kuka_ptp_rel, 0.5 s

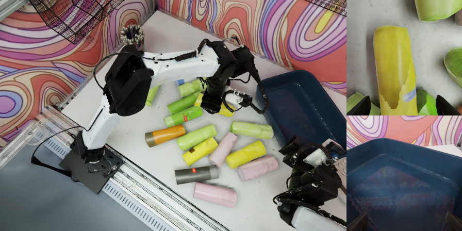R joints 4 97 21 57 6 6, 400 -293 91, 95 -3 -32, -5 -100 -7, 92. L joints -33 130 112 -66 4 49, 385 41 76, 4 -13 -99, -99 -16 -2, 75. Camera 42 -5 699, 32 22 -92, 55 -84 -1

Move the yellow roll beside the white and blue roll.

L: PTP_REL {A1 -0.47, A2 2.40, A3 -3.98, A4 3.31, A5 -0.19, A6 -0.31}
L: GRIP(75.9)
